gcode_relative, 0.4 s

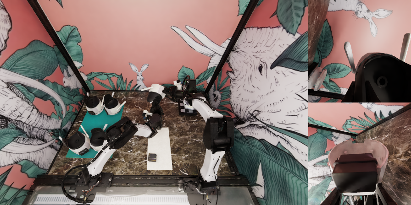R 495 -86 231, 35 88 -33, 13 -39 -91, 53. L 473 -26 153, 99 11 11, -15 46 88, 17. Camera -56 -34 795, 64 3 -77, 6 -100 1

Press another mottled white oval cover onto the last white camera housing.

T1 G91 G1 X-15.3 Y-41.1 Z9.4 A-2.7 B-2.8 C-1.0 S53.9
T2 G91 G1 X0.8 Y-0.1 Z0.0 A0.0 B0.0 C0.0 S0.2
